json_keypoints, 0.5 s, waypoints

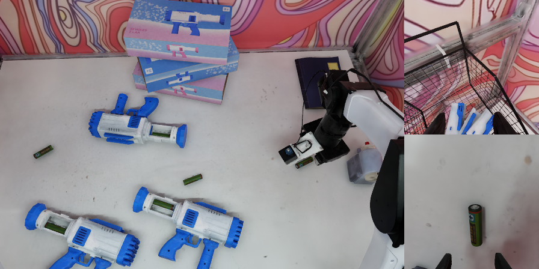R 374 -323 46, -2 0 -100, 93 36 -2, 41. L 524 496 379, 51 77 -39, 83 -56 -2, 48. Camera 20 -17 795, 49 -3 -87, -3 -100 2
{"right": {"points": [376.4, -322.5, 165.7, 345.2, -334.1, 46.4, 402.0, -311.9, 45.0]}, "left": {"points": [463.3, 403.2, 425.4, 552.1, 476.7, 378.0, 495.9, 514.3, 379.3]}}

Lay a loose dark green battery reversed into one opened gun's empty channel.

{"right": {"points": [377.0, -316.9, 145.5, 347.7, -329.3, 26.0, 402.9, -305.4, 25.1]}, "left": {"points": [453.3, 371.8, 424.3, 542.2, 444.5, 375.8, 486.0, 482.6, 377.4]}}
